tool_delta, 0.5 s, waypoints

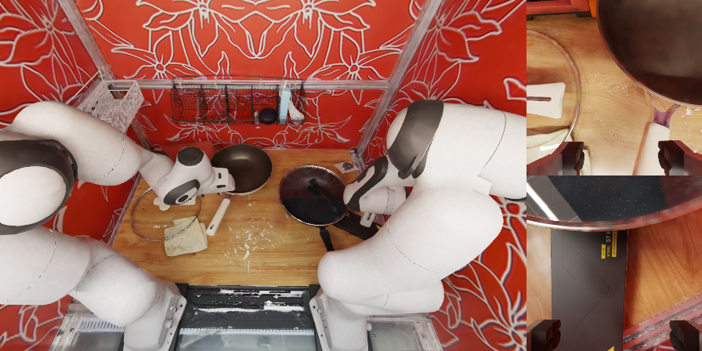R 424 786 438, 9 99 -5, 46 0 89, 78. L -206 717 478, -2 98 21, 99 -1 14, 54. Camera 876, 0 78 62, 100 0 0

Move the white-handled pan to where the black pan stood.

R498500514500501494500 L489551525493495543502
